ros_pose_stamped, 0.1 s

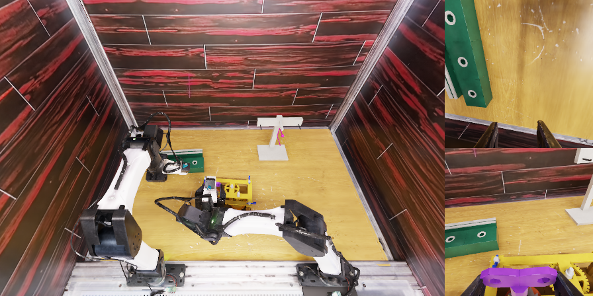R 273 106 163, 97 -7 -23, -9 -100 -5, 64. L 309 297 188, 20 0 -98, -98 -1 -20, 33. Camera -124 62 885, 63 0 -77, 0 -100 -1
right_pose: {position: {x: 0.2732, y: 0.1061, z: 0.1630}, orientation: {x: 0.782, y: -0.048, z: 0.621, w: 0.009}}
right_gripper: {position: 0.0637}
left_pose: {position: {x: 0.3085, y: 0.2971, z: 0.1885}, orientation: {x: -0.708, y: 0.699, z: -0.070, w: 0.069}}
left_gripper: {position: 0.0334}

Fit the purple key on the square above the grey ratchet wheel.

right_pose: {position: {x: 0.2691, y: 0.1047, z: 0.1607}, orientation: {x: 0.784, y: -0.039, z: 0.620, w: 0.012}}
right_gripper: {position: 0.0224}
left_pose: {position: {x: 0.3085, y: 0.2971, z: 0.1884}, orientation: {x: -0.708, y: 0.699, z: -0.069, w: 0.068}}
left_gripper: {position: 0.0341}
